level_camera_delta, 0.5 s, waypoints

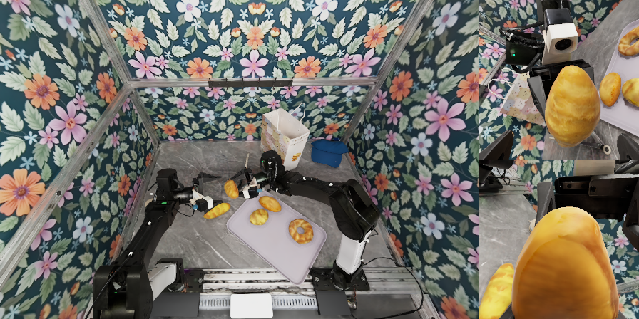R -31 670 405, -96 20 -20, -28 -77 57, 62. L -86 634 372, 95 16 27, 3 81 -59, 93. Camera 881, -1 77 63, 100 1 0

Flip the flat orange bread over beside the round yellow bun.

R500488500501497505496 L502496498499502499501
